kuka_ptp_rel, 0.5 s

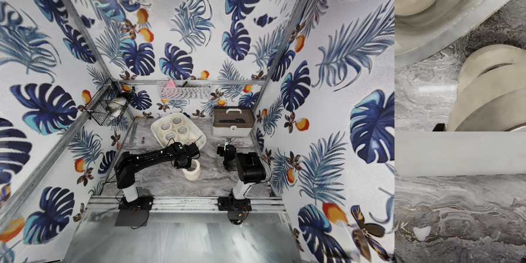R joints 5 97 23 46 8 4, 391 -294 45, 88 -6 -47, -7 -100 0, 93. L joints -59 104 85 -67 -9 -54, 203 14 110, 17 2 -99, -8 -100 -3, 23. Camera -152 -79 891, 64 1 -77, 1 -100 0

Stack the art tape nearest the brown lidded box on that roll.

L: PTP_REL {A1 0.00, A2 0.72, A3 -4.66, A4 5.57, A5 -0.08, A6 -0.22}
L: GRIP(0.0)
